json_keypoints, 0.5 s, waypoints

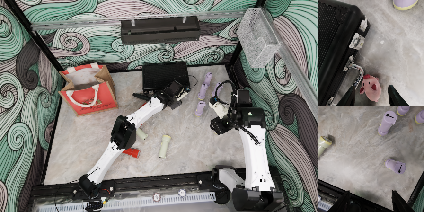R 210 -297 229, 33 15 -93, 42 -91 0, 60. L 463 -144 55, 51 -30 -80, -82 -46 -35, 46. Camera -111 -27 979, 50 -2 -87, -7 -100 -2
{"right": {"points": [169.9, -315.5, 340.7, 193.1, -260.6, 229.0, 226.8, -333.5, 229.1]}, "left": {"points": [401.5, -108.3, 151.5, 436.2, -159.4, 43.4, 490.4, -129.2, 66.9]}}

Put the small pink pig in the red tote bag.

{"right": {"points": [169.7, -315.5, 340.7, 193.1, -260.6, 229.1, 226.9, -333.5, 229.3]}, "left": {"points": [409.5, -101.3, 124.5, 443.2, -150.8, 15.3, 497.0, -119.8, 38.0]}}
